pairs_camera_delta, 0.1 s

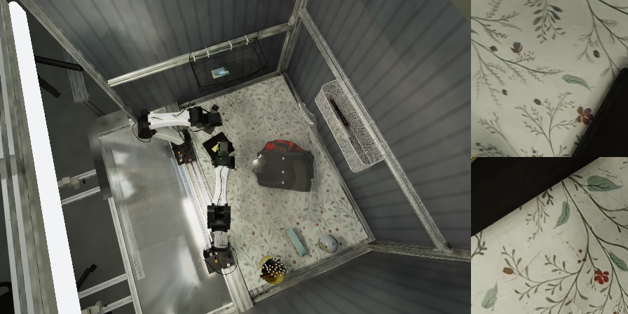R -54 32 1306, 1 4 100, 100 -1 -1, 5. L -151 -174 1353, 8 -5 100, 85 52 -4, 47. Camera 1375, 0 -29 -96

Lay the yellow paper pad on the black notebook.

R: position x=-5 y=+4 z=+42 rotation rx=-2.6 ry=-0.5 rz=-0.3 grip=-5 | L: position x=+0 y=+0 z=+0 grip=+1
